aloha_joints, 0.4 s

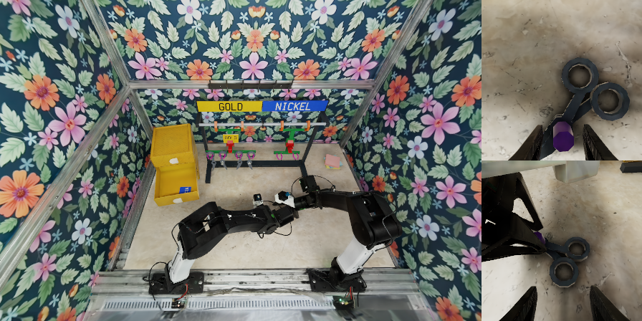R joints 13 99 45 -15 -56 -65, 274 -102 54, 0 84 -54, 100 -2 -3, 53. L joints -66 114 76 -44 -29 -73, 236 -17 33, 49 9 -87, 16 -99 -1, 37. Camera -117 68 886, 63 -1 -77, -1 -100 0
[-1.152, 1.996, 1.329, -0.759, -0.503, -1.270, 0.42, 0.224, 1.732, 0.783, -0.266, -0.974, -1.130, 0.59]

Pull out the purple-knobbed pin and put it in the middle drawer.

[-1.152, 1.996, 1.329, -0.758, -0.503, -1.270, 0.42, 0.277, 1.790, 0.746, -0.097, -0.949, -1.047, 0.60]
